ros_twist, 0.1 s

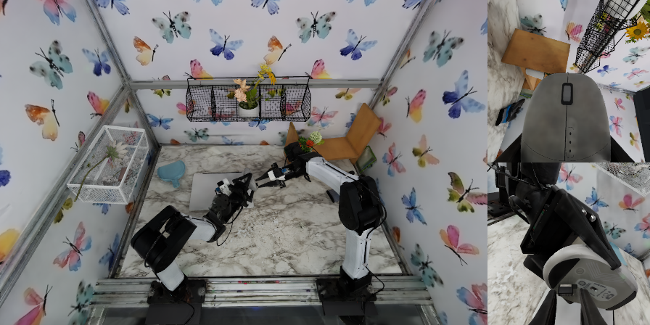R 347 -5 198, -23 93 -27, 85 33 40, 23. L 353 33 203, 80 -60 5, 11 23 97, 62. Camera -119 65 884, 64 -1 -77, -1 -100 0

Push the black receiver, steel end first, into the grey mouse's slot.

right_twist: {linear: {x: 0.000, y: 0.000, z: -0.003}, angular: {x: 0.00, y: 0.00, z: 0.00}}
right_gripper: {position: 0.004}
left_twist: {linear: {x: 0.000, y: 0.000, z: 0.000}, angular: {x: 0.00, y: 0.00, z: 0.00}}
left_gripper: {position: 0.051}
